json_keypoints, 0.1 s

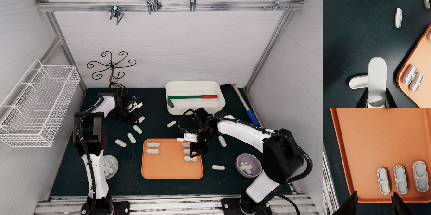R 229 -89 94, -14 37 -92, 94 -23 -24, 51. L 419 196 85, 7 -58 -81, -72 -60 36, 23. Camera -142 77 865, 65 -3 -76, -3 -100 1
{"right": {"points": [245.5, -133.7, 204.0, 195.3, -81.3, 102.2, 262.1, -97.7, 85.4]}, "left": {"points": [410.3, 265.6, 182.6, 403.8, 182.9, 93.2, 434.5, 208.5, 77.6]}}

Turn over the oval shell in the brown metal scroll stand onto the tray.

{"right": {"points": [242.2, -143.1, 217.3, 190.1, -71.2, 129.0, 256.1, -88.8, 105.2]}, "left": {"points": [394.6, 256.9, 198.0, 396.6, 163.7, 120.0, 424.0, 185.0, 104.6]}}
